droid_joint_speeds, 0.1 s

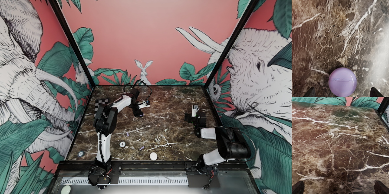R joints -1 88 21 38 4 -3, 375 -324 65, 88 -10 -47, -6 -99 10, 93. L joints -21 119 90 -47 17 50, 396 95 51, 9 -36 -93, -96 -27 1, 74. Camera -126 53 887, 63 -1 -77, 0 -100 0

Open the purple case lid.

[0.00, 0.00, 0.00, 0.00, 0.00, 0.00, 0.00, 0.02, 0.06, -0.09, 0.11, 0.02, 0.08, 0.19]
